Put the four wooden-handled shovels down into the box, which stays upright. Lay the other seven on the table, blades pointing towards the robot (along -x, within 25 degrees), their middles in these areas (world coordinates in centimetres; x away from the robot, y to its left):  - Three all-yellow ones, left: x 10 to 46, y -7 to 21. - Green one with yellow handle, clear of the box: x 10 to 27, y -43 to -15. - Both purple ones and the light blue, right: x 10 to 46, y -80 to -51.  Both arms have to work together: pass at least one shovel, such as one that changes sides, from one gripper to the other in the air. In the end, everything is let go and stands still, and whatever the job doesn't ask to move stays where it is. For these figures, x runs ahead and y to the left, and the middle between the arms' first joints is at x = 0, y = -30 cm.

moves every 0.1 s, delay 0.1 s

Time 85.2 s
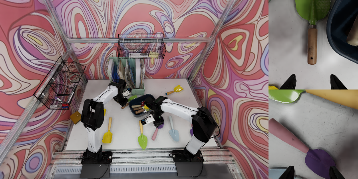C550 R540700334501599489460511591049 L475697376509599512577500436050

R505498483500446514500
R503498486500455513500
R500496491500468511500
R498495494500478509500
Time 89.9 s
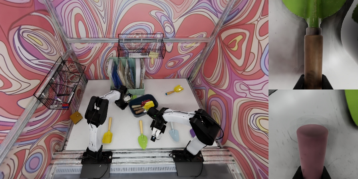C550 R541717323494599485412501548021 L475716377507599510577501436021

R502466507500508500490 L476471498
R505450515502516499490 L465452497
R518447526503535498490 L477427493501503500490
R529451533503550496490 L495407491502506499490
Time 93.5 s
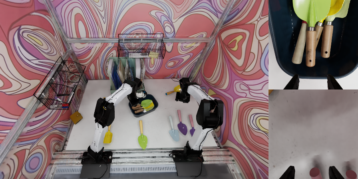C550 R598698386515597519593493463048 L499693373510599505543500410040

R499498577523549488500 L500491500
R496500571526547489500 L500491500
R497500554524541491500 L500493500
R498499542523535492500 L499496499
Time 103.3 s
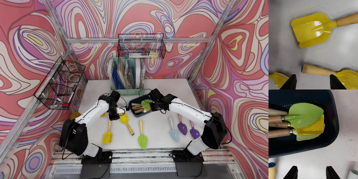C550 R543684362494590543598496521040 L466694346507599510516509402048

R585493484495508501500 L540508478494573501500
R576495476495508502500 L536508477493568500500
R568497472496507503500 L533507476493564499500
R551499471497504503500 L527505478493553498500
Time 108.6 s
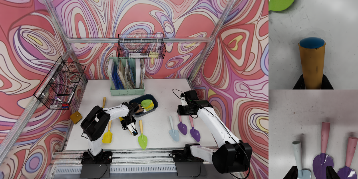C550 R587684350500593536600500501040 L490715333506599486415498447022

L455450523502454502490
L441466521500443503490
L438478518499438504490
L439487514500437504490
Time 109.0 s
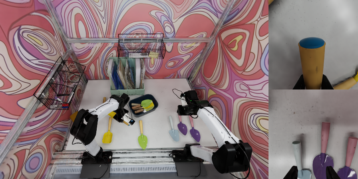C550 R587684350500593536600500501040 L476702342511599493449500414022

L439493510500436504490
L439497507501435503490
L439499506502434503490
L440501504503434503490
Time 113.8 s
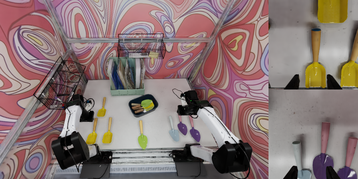C550 R587683350500593536600500501040 L419690336500599512600500501040

hold
hold
hold
hold
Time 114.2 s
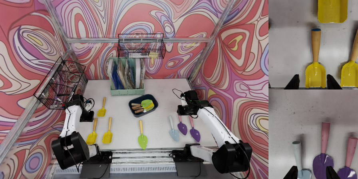C550 R587683350500593536600500501040 L419690336500599512600500501040

done
